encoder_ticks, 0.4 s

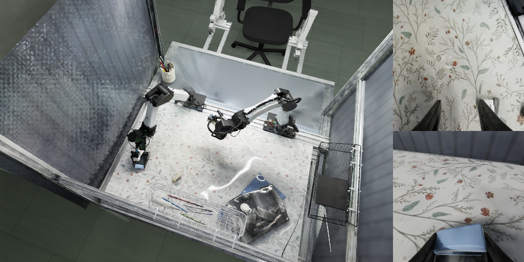R joints -26 129 63 36 -36 -19, 514 -440 16, 88 23 -41, 26 -97 0, 57. L joints -54 102 73 -34 20 48, 197 -72 98, -5 -54 -84, -96 27 -12, 44. Camera 866 33 1448, -43 -14 -89, -32 95 0
1749,3519,2769,2452,1638,1829,57,1431,3212,2877,1662,2280,2596,44

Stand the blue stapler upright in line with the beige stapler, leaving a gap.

1740,3536,2755,2510,1620,1841,53,1398,3142,2793,1635,2371,2723,43
